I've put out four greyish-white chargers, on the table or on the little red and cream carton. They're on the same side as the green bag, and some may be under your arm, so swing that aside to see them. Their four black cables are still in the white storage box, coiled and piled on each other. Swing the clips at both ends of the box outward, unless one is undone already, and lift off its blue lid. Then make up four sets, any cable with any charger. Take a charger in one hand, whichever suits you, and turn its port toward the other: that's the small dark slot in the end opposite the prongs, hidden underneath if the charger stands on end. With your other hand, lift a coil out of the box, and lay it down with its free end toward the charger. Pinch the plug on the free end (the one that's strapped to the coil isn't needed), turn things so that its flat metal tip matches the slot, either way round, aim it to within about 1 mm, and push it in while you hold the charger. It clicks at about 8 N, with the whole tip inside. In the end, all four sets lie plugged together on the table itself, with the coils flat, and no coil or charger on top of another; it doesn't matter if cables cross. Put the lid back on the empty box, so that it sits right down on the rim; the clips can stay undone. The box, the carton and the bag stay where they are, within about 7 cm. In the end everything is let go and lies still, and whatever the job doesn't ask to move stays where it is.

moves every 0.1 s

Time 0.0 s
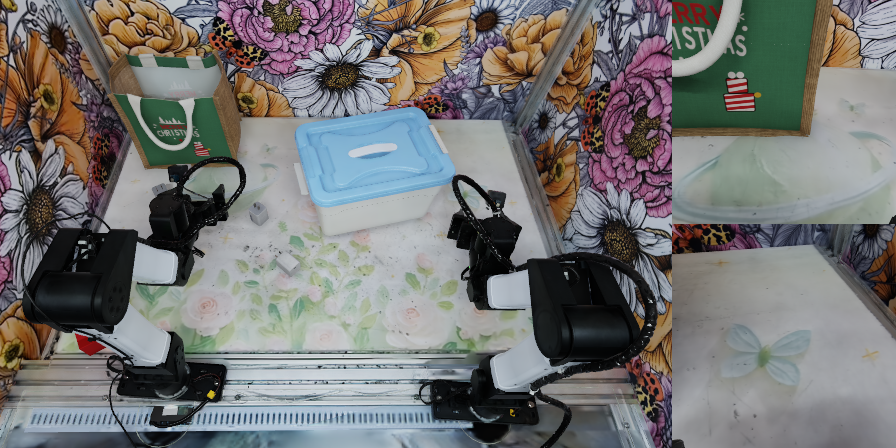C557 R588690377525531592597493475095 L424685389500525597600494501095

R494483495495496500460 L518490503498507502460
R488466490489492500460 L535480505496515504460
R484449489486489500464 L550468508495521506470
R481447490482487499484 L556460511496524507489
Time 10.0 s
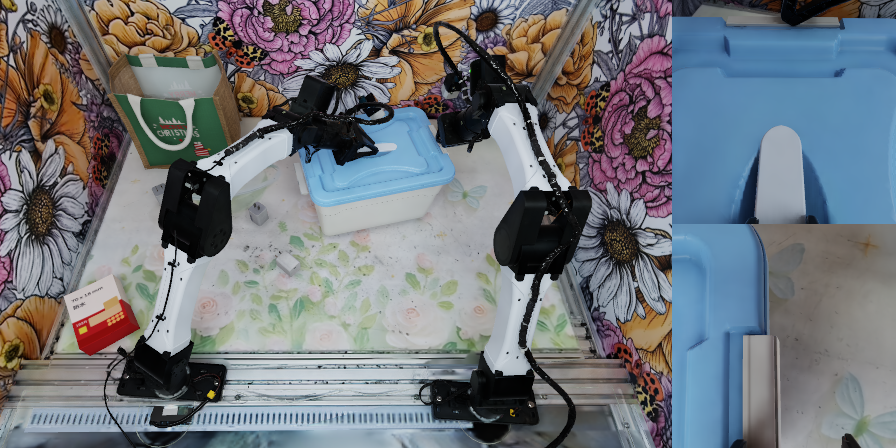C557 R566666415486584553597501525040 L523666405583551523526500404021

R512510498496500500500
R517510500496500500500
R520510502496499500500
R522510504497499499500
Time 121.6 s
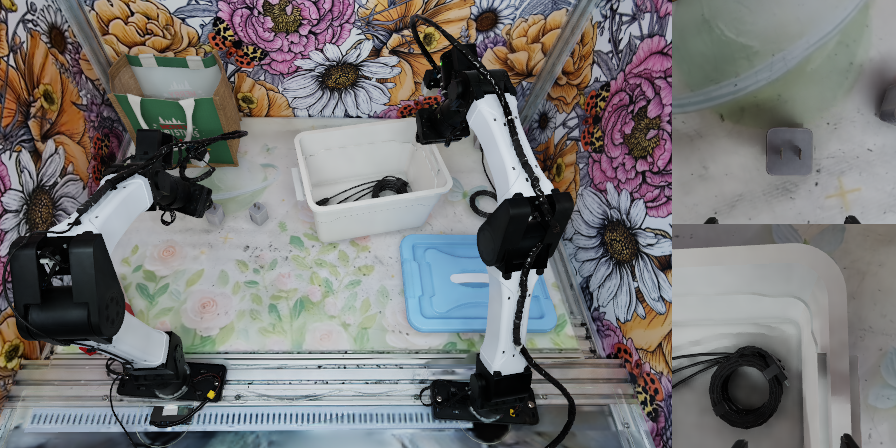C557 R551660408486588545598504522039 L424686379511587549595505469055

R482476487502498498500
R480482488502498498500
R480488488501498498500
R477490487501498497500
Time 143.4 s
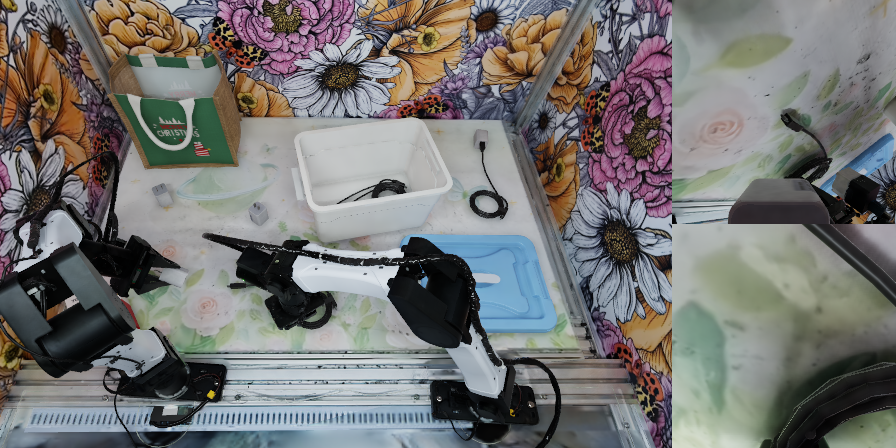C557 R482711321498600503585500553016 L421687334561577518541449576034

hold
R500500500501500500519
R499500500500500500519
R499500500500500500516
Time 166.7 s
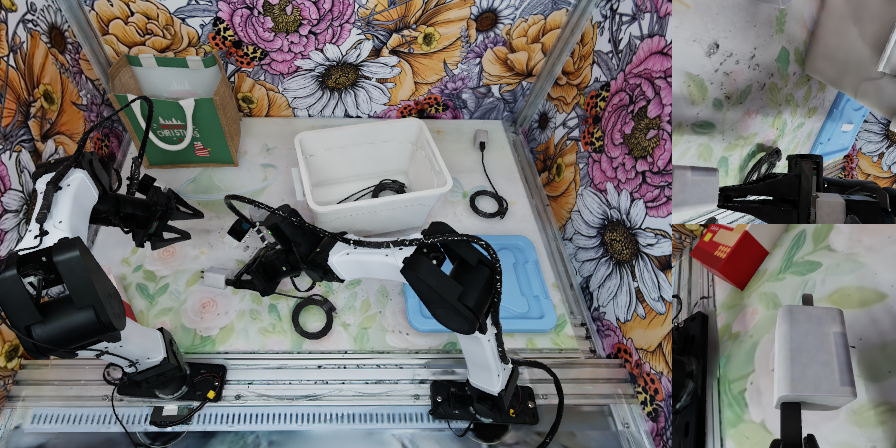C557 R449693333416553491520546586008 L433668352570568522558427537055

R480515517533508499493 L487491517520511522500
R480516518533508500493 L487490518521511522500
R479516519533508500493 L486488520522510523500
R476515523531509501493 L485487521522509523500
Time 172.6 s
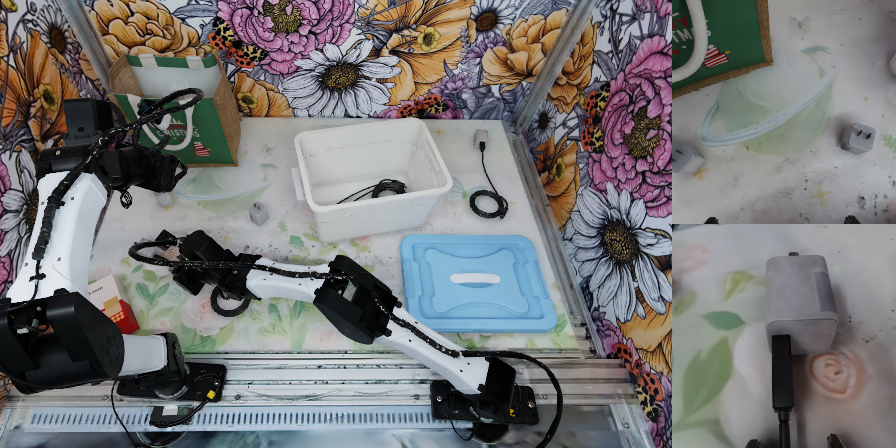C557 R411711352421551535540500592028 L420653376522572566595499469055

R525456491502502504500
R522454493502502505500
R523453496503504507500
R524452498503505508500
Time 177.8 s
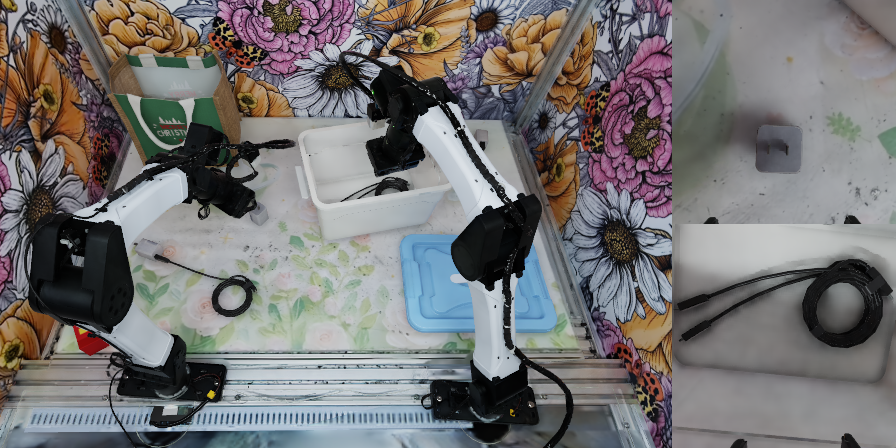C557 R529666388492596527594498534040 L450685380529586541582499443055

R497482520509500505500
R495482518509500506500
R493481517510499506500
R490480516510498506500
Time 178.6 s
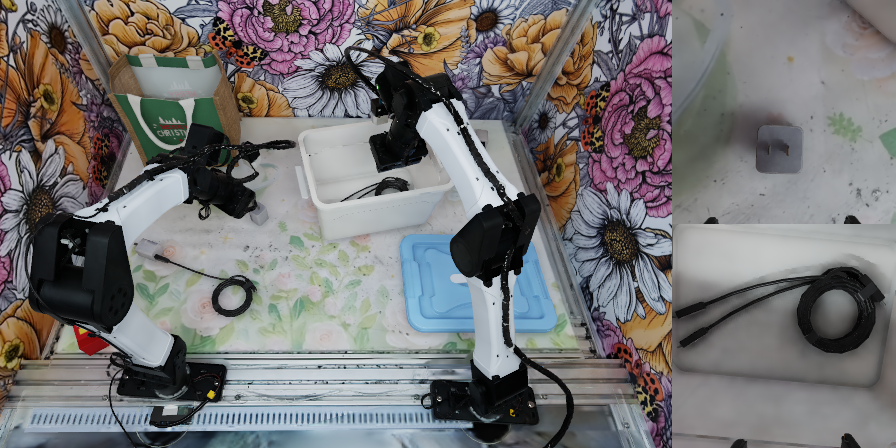C557 R530664390490595528594500533040 L450686380529586541582500443055

R492487511508499504500
R495489507506499503500
R497490503504500502500
R498491501
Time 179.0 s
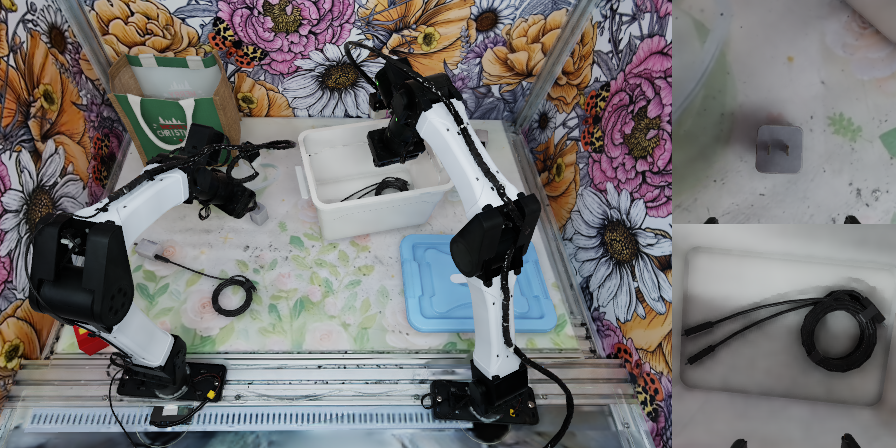C557 R528663393488594533594500534040 L450686380529586541582500443055

R500493499
R501493499
R501493499
R501495498
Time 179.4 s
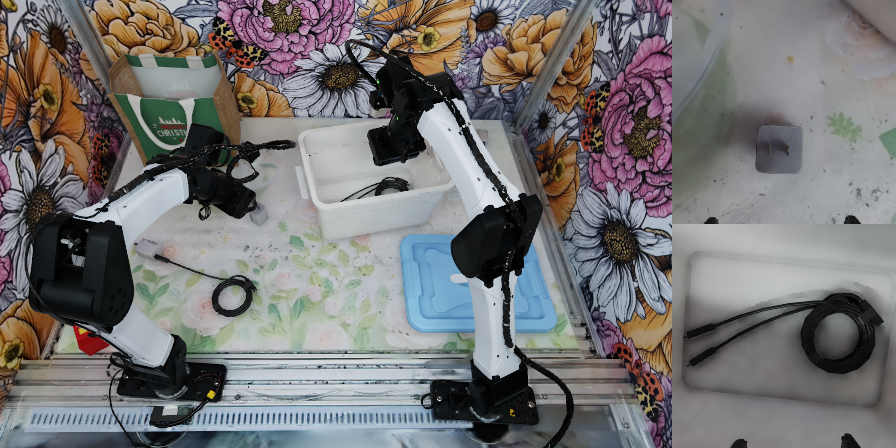C557 R528662393487593534594501534040 L450686380529586541582500443055

R501497499
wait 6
R500502499
R500502499
R500502500
R501516506498494497500 L501505502500500500505
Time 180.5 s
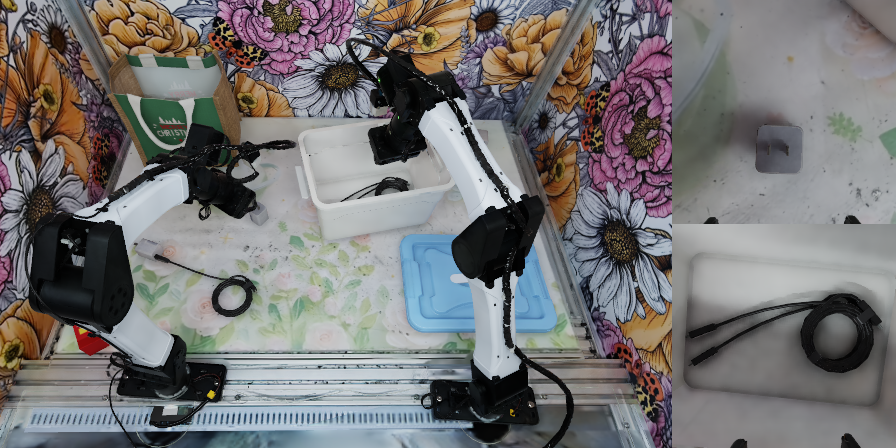C557 R528661392487593534594501534040 L450686380529586541582500443056

R502529512496488494500 L503510504500500500505
R501536514495486493500 L503512505
R502549517493483492500 L504514507501499500500
R504556516491481491500 L504514509
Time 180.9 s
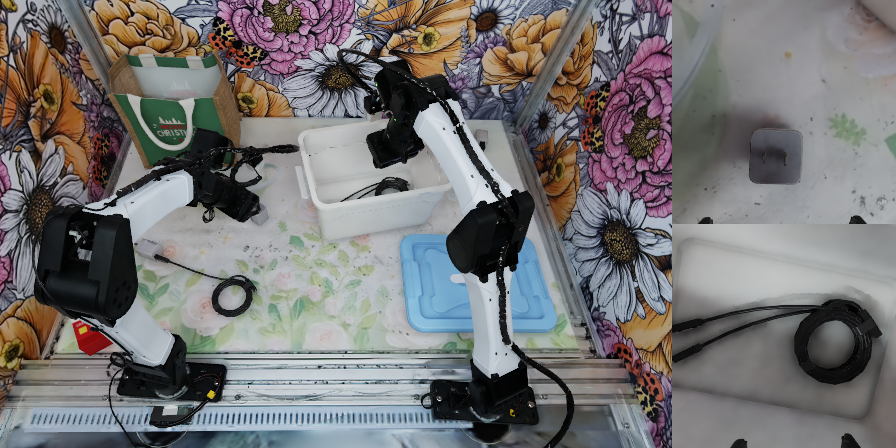C557 R529668395489595530589496545040 L451690380529587540582499443060

R503548514493482492500 L503511509503498500500
R503548512492480493500 L502513510503498500500
R504549508491478493500 L502514511504498500500
R503542506492482494500 L501511511503498501500
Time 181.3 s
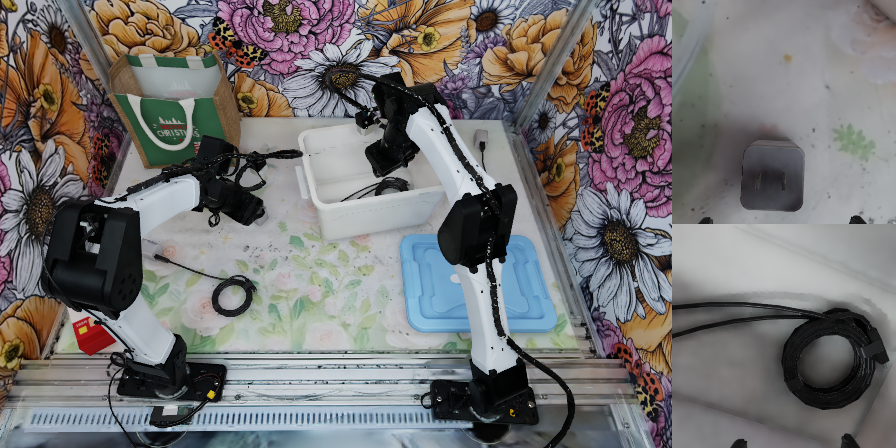C557 R530680399491597523580493559040 L453696382529587540583498444060

R507548500489481494500 L501512510503498501500
R508551497487479494500 L501512510503498501500
R507543496488483496500 L500509508503498501500
R508544494487483496500 L499510507
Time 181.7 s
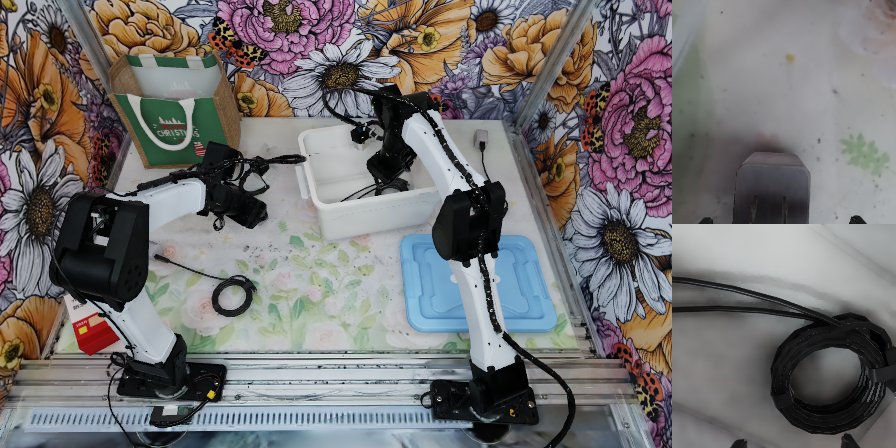C557 R532690400494599514570494572040 L454700383529586541583498444060

R508542490487483496500 L499508507
R507540490487484496500 L499508507
R506535490488487497500 L499506505
R504532491490491498500 L499508505
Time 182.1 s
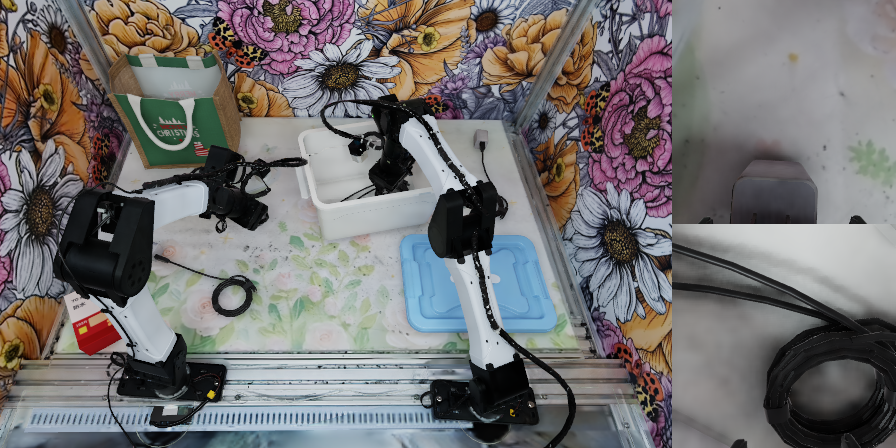C557 R534697399496600507560497580040 L454703384529586542583499445060

R504529490492494499500 L499509505
R503528491493496500500 L499511505
R502526492494497500500 L498509505
R501517497497498501500 L498504505
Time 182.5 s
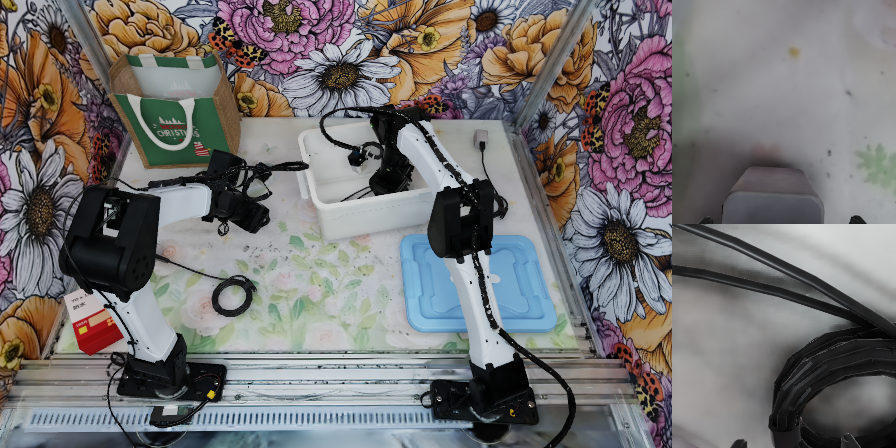C557 R534703398498600502558499582040 L454707384529586542583499445060

R500515498 L498500505
R501516497 L498499504
R501516496498499501500 L498500503
R501512496 L498500502
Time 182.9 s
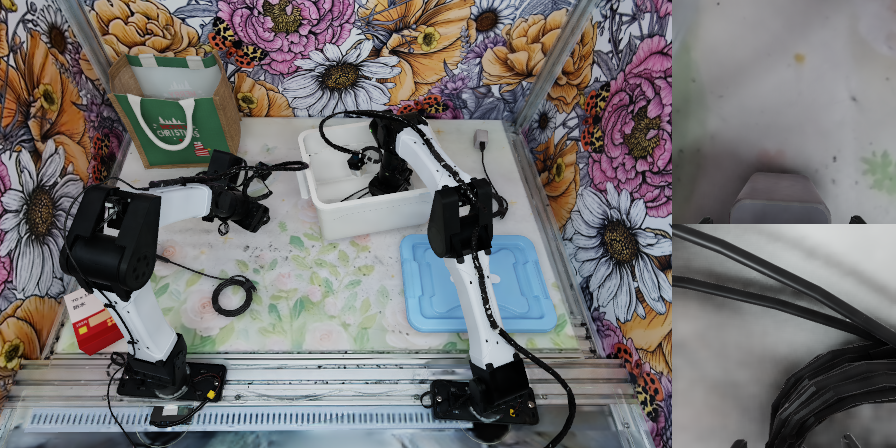C557 R534708397498600501558500582040 L454707385528586543584500445060

R500506497
hold
R500498498
R500498497
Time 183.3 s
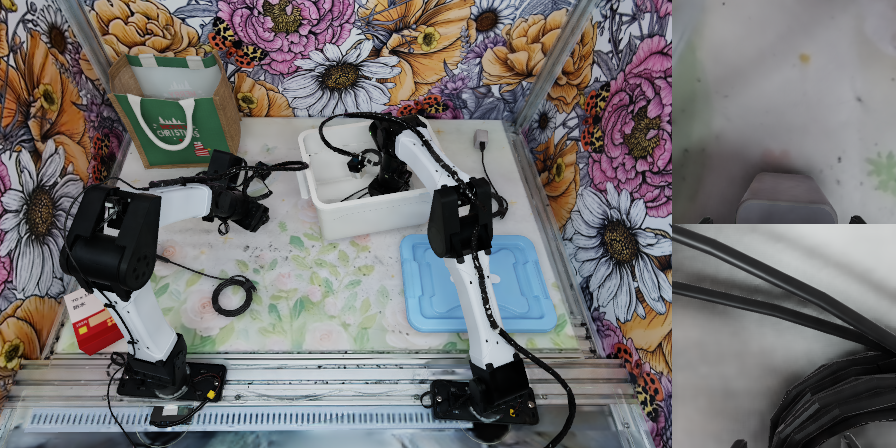C557 R534709398498600502558500582040 L454707385528586543584501446060

R500498497
R501499497
R501500497
R501501497
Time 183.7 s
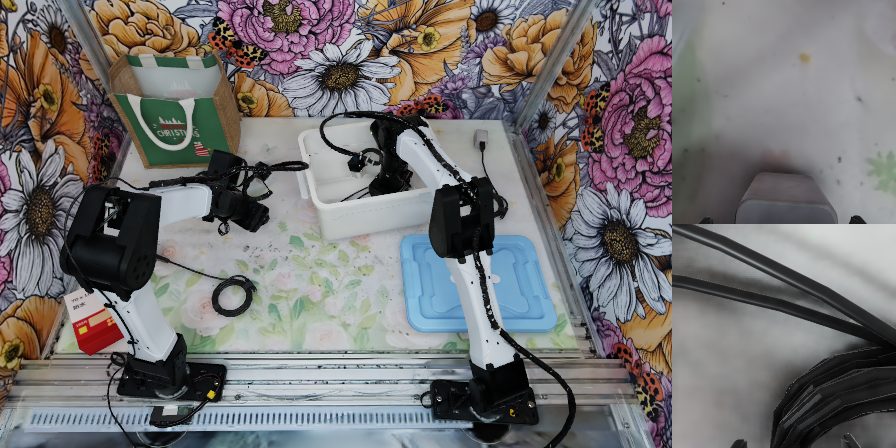C557 R534708397497600501557501582040 L454707385528586543584501446060

R500501498
hold
hold
R500500500499499500460 L500500500500501500460
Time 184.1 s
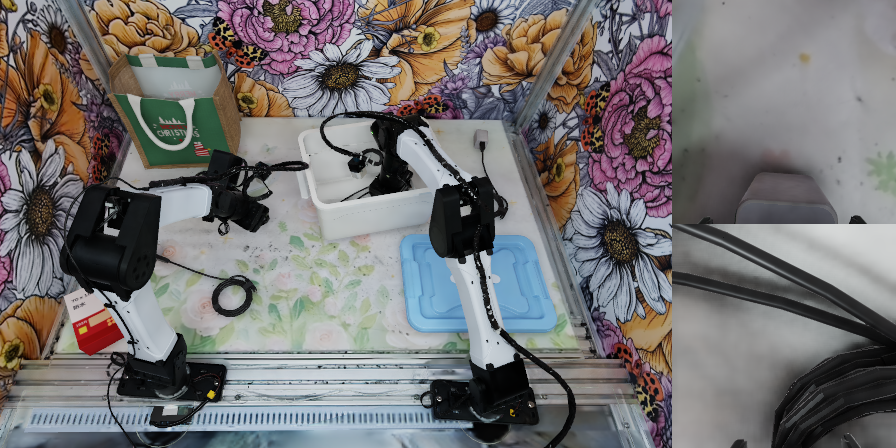C557 R534708397496600501557501582029 L454707385528586543584501446051

R500500499499499500460 L500500500500501500460
R500500499499500500483 L500500500500501500460
R500501500500500500485 L500500500500500500466
R500501501500500500485 L500500500500500500466
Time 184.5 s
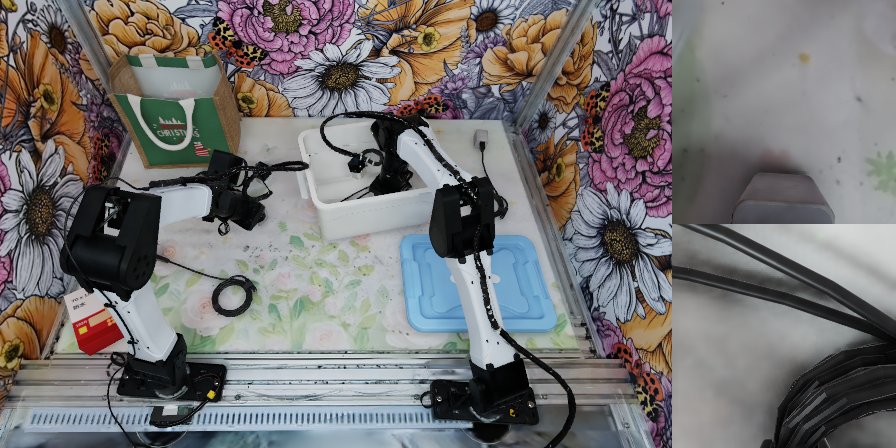C557 R535708397496600500557502582016 L454707385528586543584501445035

R500501501500500500485 L500500500500500500466
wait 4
R500502500
R500502500
R500502500
R500502500
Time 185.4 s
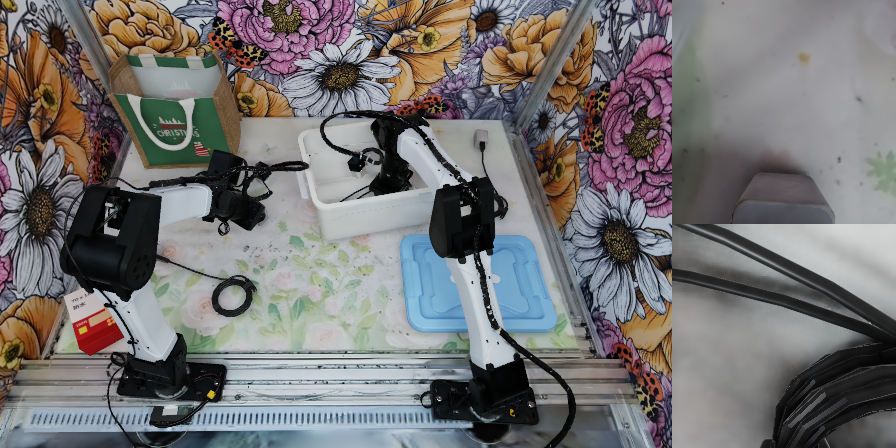C557 R534707397496600501557501582016 L454707385528586543584501445035

R500503499
R501503499
R501503499
R501503499
R501503499
R500503499
R500503499
R500503499
R500503499
R500502500
hold
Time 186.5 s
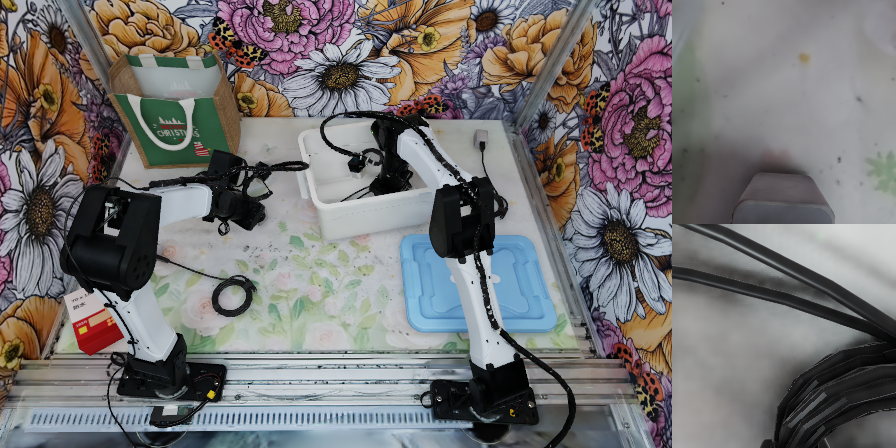C557 R534708397496600501557502582016 L454707385528586543584501445035

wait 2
R500486501 L499494499
R500471501 L499489498
R500459501501500500490 L498484497
R501453497505500501490 L497480496
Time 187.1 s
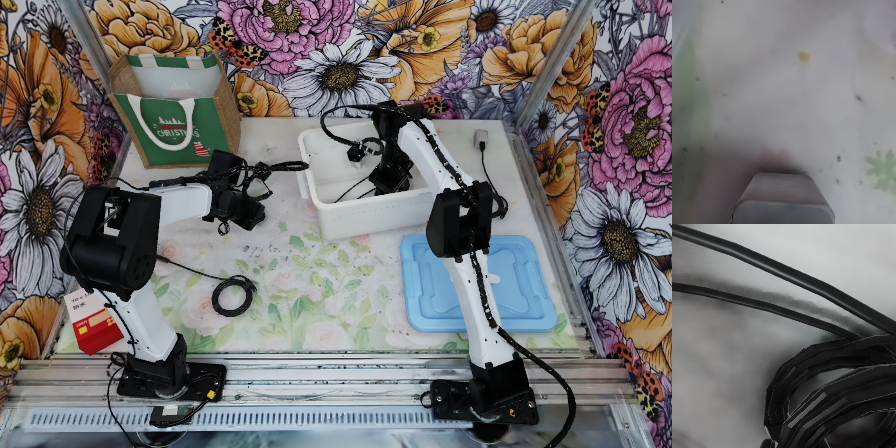C557 R533700400495600505557499582016 L454707385527586543584500445035

R504454490506500502490 L497475495
R504455488508500502490 L497472496
R501440499516500505490 L497470498499498497490
R498430508521500507490 L498469500497496494490
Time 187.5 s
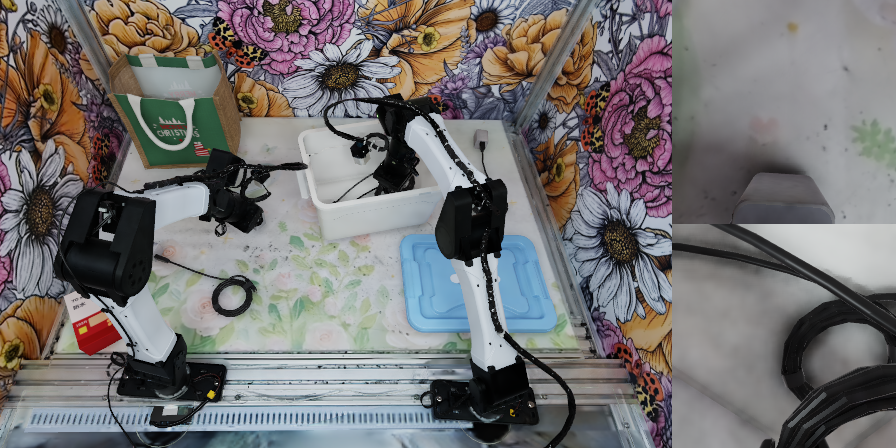C557 R535691396494599508557497582016 L453705381527589537584498446035

R498430509522500507490 L499469501496494492490
R498435507521500507490 L499472498493493490490
R499439503519500506490 L498475494491492489490
R499441502518500506490 L499476493490492489490
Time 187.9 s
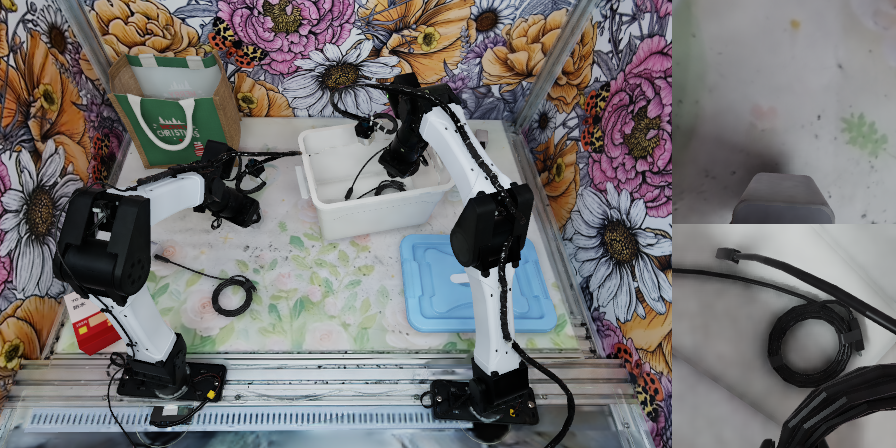C557 R535675396489597523557487581016 L452702380530590531587488452035

R499438502518500506490 L500478492489491488490
R499436499518500506490 L501479491488491488490
R500437498517500506490 L501481490488491488490
R500434497518500506490 L501483490487491488490
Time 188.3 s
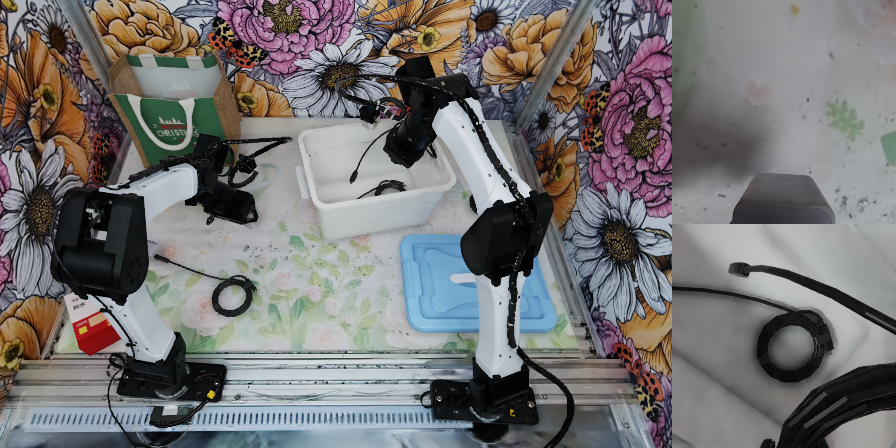C557 R535663396485593534558480579016 L451698377535591523589476461035

R500432496519500507490 L501485489487491488490
R499430496519500507490 L501487489486492488490
R499427496520500507490 L501488489486492488490
R499425496521500507490 L501487489485492488490
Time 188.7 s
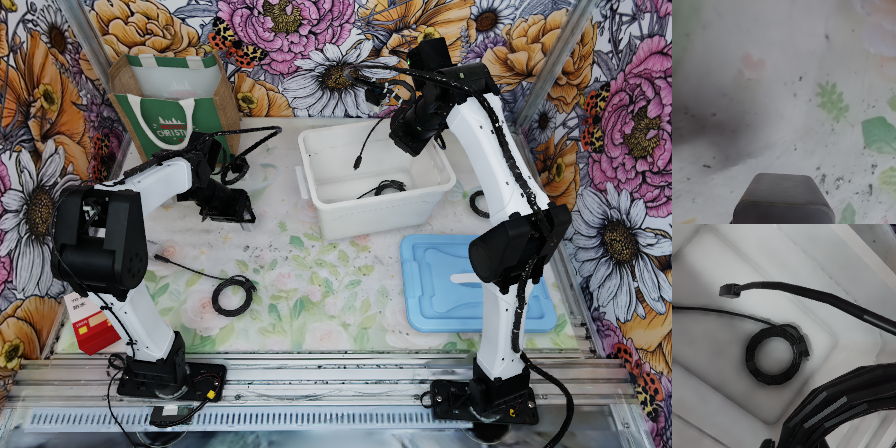C557 R535649395481587546559473576016 L450697374541590515589464473035

R500430493519500507490 L501487488486492488490
R500445493515500506490 L501485487484490487490
R500459494511500504490 L501485484481489485490
R499471495508500503490 L501482483479488484490
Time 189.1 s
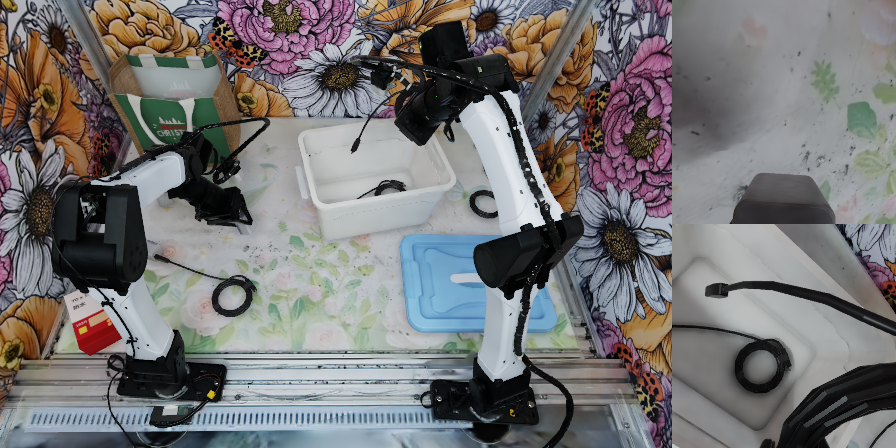C557 R535639394478582553559468574016 L449696371548587506587453487035

R499476497507500503490 L502480482478488483490
R499477497507500503490 L503479481478487483490
R499477498507500503490 L503479480478486482490
R499478498507500503490 L503480480478485482490
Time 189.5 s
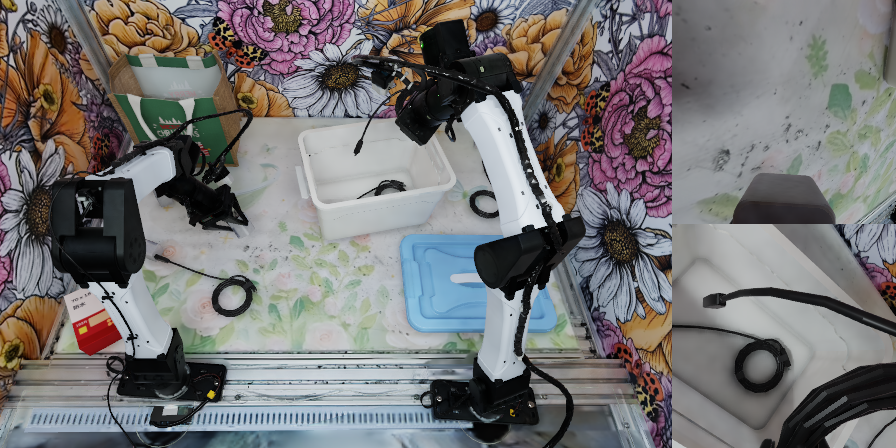C557 R535637394478581554560467573016 L448693367558581497581442508035

R499480499506500503490 L503481481478484482490
R499486500505500502490 L503481481478484482490
R499494502 L504482480478484482490
R499501502 L504486478477484481490
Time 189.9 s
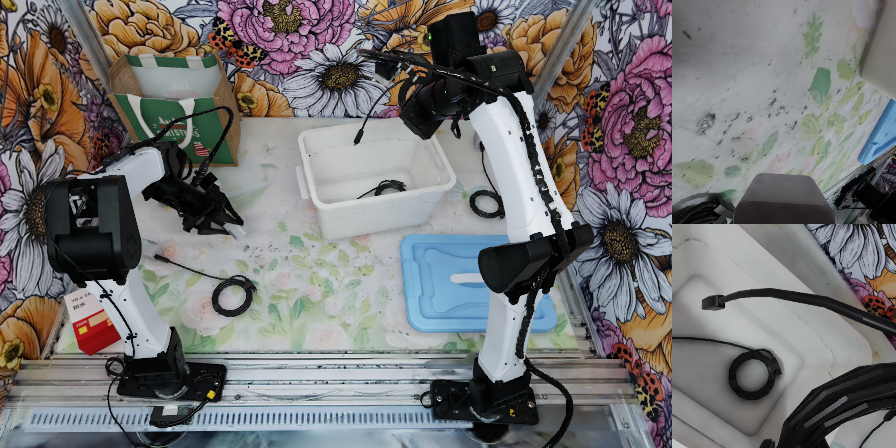C557 R535631393476577559560464571016 L447691364569573495571435529035

R499505502 L504489477476483481490
R499507501 L504488477475483481490
R500507501 L504485479475483481490
R500507501 L504482480476483481490
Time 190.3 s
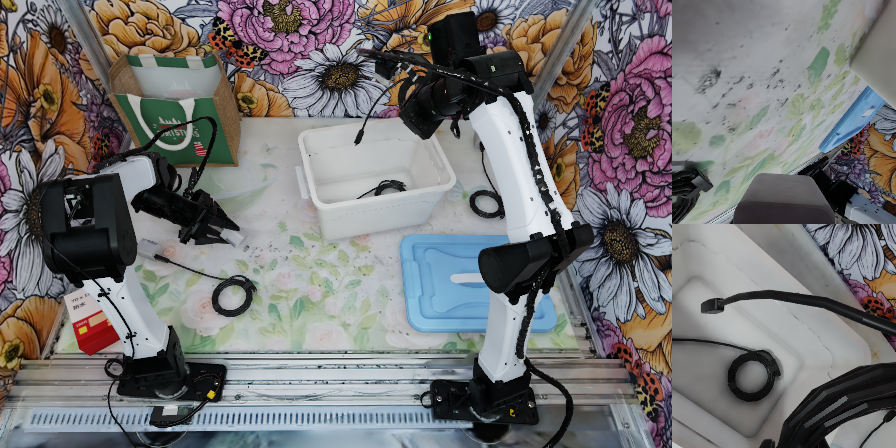C557 R535632393476577559560464571016 L446691359578562493556435550035

R500506501 L504481480476483480490
R500504501 L504481480476483481490
R500503501 L504481483478484482490
R500502501 L504481485480486483490
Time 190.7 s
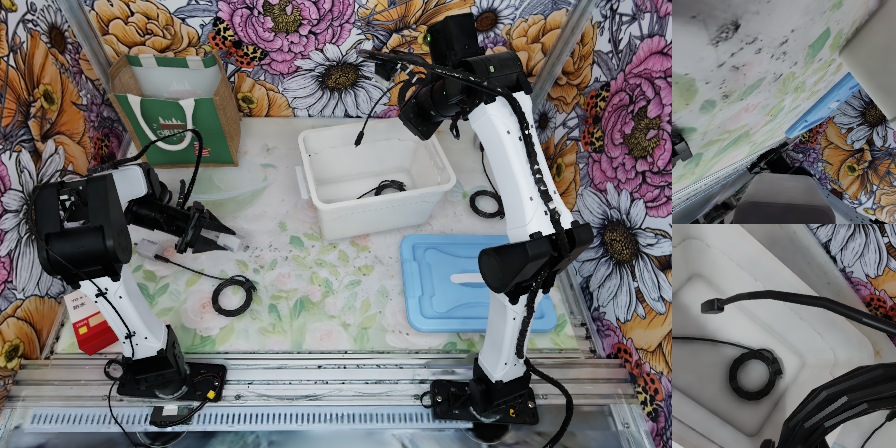C557 R535632393476578558560465572016 L445689355586551495541438567035

R500502501 L504481487481487484490
R500502501 L504481487481487484490
R500502501 L504482487480487484490
L504483489483489487490
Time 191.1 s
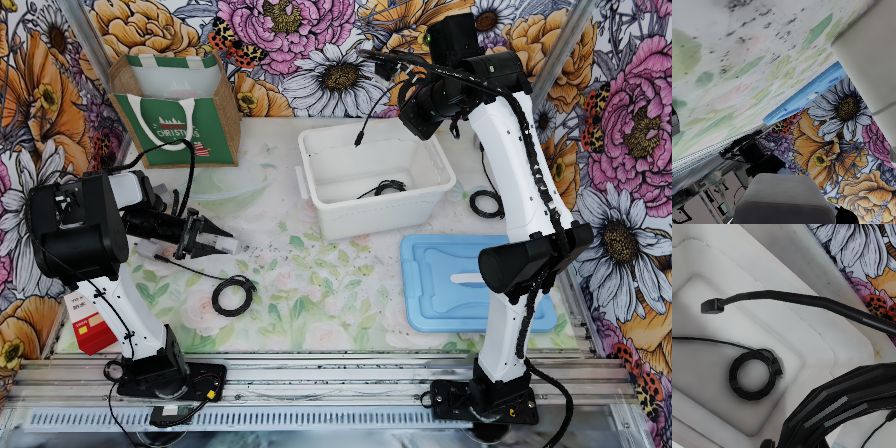C557 R535632393476578558560465572016 L445688352590543498529443577035

R500502501 L504483492487492489490
R500502501 L504484495490494491490
L504485495491495492490
L504485495491495492490
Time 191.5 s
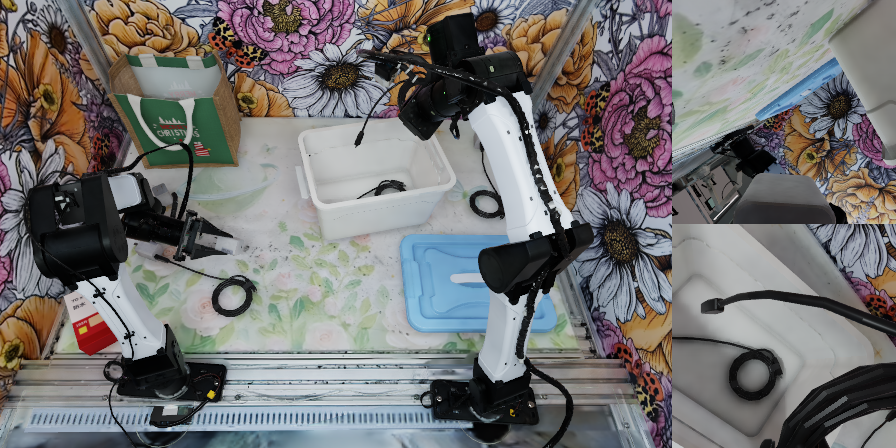C557 R535632393476578558560465572016 L445687352591541499526445579035

L504486495491495492490
L503487495492496494490
L502490495494497495490
L502493496496499497490
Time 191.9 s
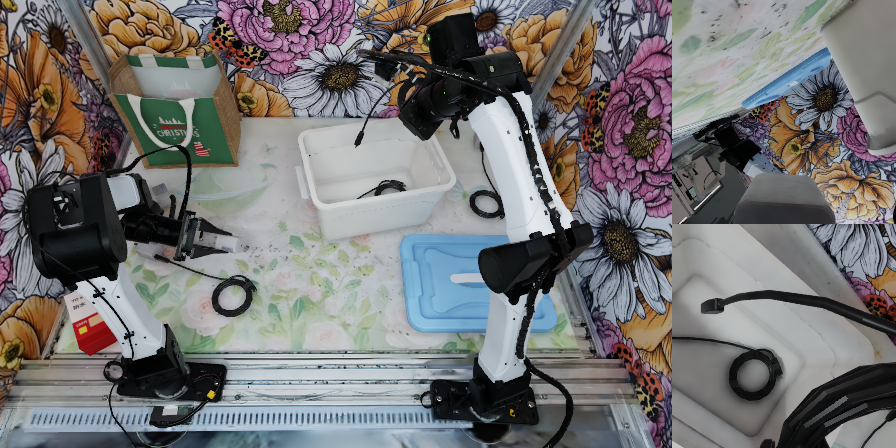C557 R535633393476578558560465572016 L446685351593536500520448583035

L501496497
L501498498
hold
hold
